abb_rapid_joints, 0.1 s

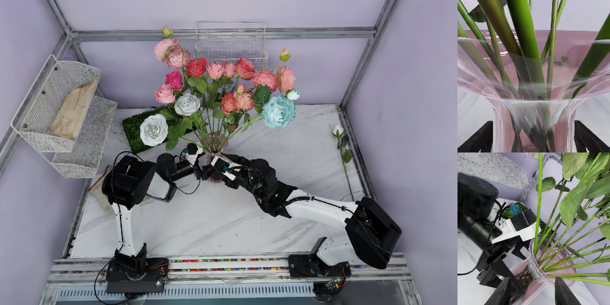R joints 49 76 40 25 4 -30, 285 18 237, 68 70 -20, 69 -53 49, 41. L joints -18 116 37 79 46 1, 370 51 133, 42 -91 -1, -91 -42 1, 77. Camera -194 -6 994, 56 0 -83, -2 -100 -1
T_ROB_R: MoveAbsJ [49.5,76.1,39.9,25.4,3.8,-29.9], vmax, fine, tool0;
T_ROB_R: g_MoveTo 40.5;
T_ROB_L: MoveAbsJ [-18.0,116.0,36.9,78.6,46.5,0.5], vmax, fine, tool0;
T_ROB_L: g_MoveTo 76.8;

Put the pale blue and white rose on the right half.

T_ROB_R: MoveAbsJ [50.5,77.7,42.0,33.7,3.0,-32.3], vmax, fine, tool0;
T_ROB_R: g_MoveTo 40.0;
T_ROB_L: g_MoveTo 69.5;
